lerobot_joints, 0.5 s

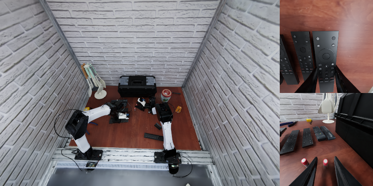R joints 15 135 68 42 -58 -21, 461 -48 38, 27 93 -23, 96 -27 1, 42. L joints -32 104 69 -50 4 51, 278 108 47, 3 -11 -99, -99 -10 -2, 41. Camera -112 -102 932, 63 2 -77, 3 -100 -1
{"right_j1.pos": 14.6, "right_j2.pos": 134.9, "right_j3.pos": 68.3, "right_j4.pos": 42.2, "right_j5.pos": -58.3, "right_j6.pos": -21.3, "right_grip.pos": 45, "left_j1.pos": -31.7, "left_j2.pos": 104.0, "left_j3.pos": 68.6, "left_j4.pos": -49.7, "left_j5.pos": 4.1, "left_j6.pos": 50.5, "left_grip.pos": 43}

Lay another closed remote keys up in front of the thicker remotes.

{"right_j1.pos": 14.6, "right_j2.pos": 135.0, "right_j3.pos": 68.5, "right_j4.pos": 41.4, "right_j5.pos": -58.6, "right_j6.pos": -21.2, "right_grip.pos": 45, "left_j1.pos": -31.7, "left_j2.pos": 105.4, "left_j3.pos": 65.3, "left_j4.pos": -47.2, "left_j5.pos": 3.1, "left_j6.pos": 50.4, "left_grip.pos": 31}
